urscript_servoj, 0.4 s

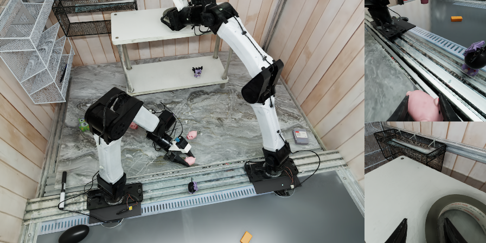R joints 30 127 150 -45 -9 -3, 508 23 384, 71 60 -38, 64 -77 -1, 47. L joints -43 107 41 -20 68 89, 81 12 33, -62 -69 -38, -72 69 -6, 35. Camera -285 108 831, 57 -10 -81, -17 -99 0
servoj([0.5323, 2.2179, 2.6179, -0.7767, -0.1574, -0.0546]) # right
rq_move(126) # right
servoj([-0.7581, 1.8589, 0.7128, -0.3490, 1.1798, 1.5586]) # left
rq_move(160) # left

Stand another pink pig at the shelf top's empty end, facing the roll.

servoj([0.5343, 2.2206, 2.6244, -0.7597, -0.1426, -0.0614]) # right
rq_move(124) # right
servoj([-0.6661, 1.4638, 0.6993, -0.3783, 1.0967, 1.2337]) # left
rq_move(217) # left
